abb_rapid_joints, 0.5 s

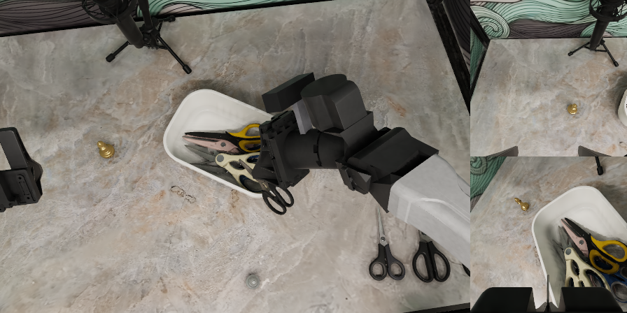R joints 26 92 68 -26 -27 11, 312 -58 131, 32 67 -67, 52 -72 -46, 2. L joints -1 72 70 -40 -1 0, 336 302 215, 74 1 -67, 0 -100 -1, 74. Camera 139 6 735, 33 -5 -94, -14 -99 0
T_ROB_R: MoveAbsJ [25.9,92.1,68.2,-25.5,-27.4,10.5], vmax, fine, tool0;
T_ROB_R: g_MoveTo 2.5;
T_ROB_L: MoveAbsJ [-0.6,71.8,70.2,-40.4,-0.8,0.0], vmax, fine, tool0;
T_ROB_L: g_MoveTo 73.9;

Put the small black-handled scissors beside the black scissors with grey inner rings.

T_ROB_R: MoveAbsJ [15.4,69.5,47.5,-20.3,-34.8,20.4], vmax, fine, tool0;
T_ROB_R: g_MoveTo 0.0;
